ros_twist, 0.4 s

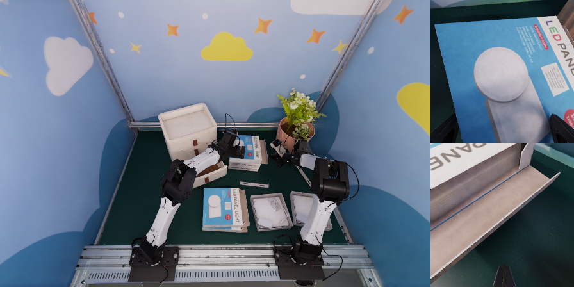R 496 -286 58, 57 56 -61, 70 -71 1, 0. L 500 -73 110, 58 -48 -66, -41 -87 28, 93. Camera -127 59 897, 65 -1 -76, 0 -100 1

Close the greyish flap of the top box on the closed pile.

right_twist: {linear: {x: 0.019, y: 0.013, z: -0.013}, angular: {x: 0.00, y: 0.00, z: -0.01}}
right_gripper: {position: 0.000}
left_twist: {linear: {x: 0.000, y: -0.003, z: 0.004}, angular: {x: 0.00, y: 0.00, z: 0.00}}
left_gripper: {position: 0.093}
